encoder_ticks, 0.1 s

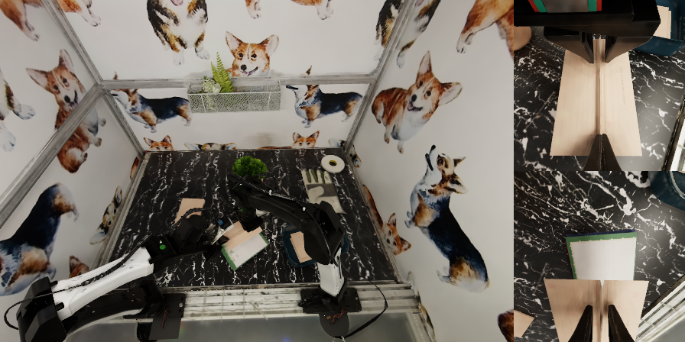R joints 49 110 97 -78 2 111, 232 -27 126, 1 -3 -100, -86 -51 1, 16. L joints -50 58 34 -20 7 6, 180 61 130, 37 -62 -69, -86 -51 0, 2. Camera -128 -49 884, 64 -1 -77, -3 -100 -1
2611,3300,3157,1165,2071,3310,16,1474,2703,2437,1818,2125,2122,2

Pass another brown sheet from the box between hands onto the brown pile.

2605,3296,3178,1136,2068,3304,57,1474,2706,2430,1829,2124,2121,0
